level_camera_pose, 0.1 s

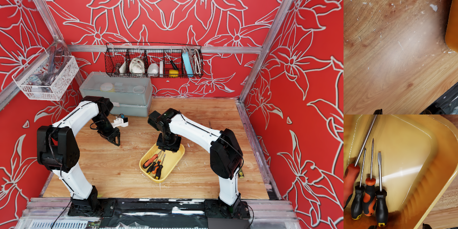R -4 717 392, 1 100 0, 97 -1 -23, 39. L -277 715 432, 27 94 -22, 76 -34 -56, 35. Camera 850, 1 75 66, 100 -1 0
R499679348501600500597499477039 L431679358527594478576466444035

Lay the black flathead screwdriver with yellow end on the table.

R493680348501600498597499474040
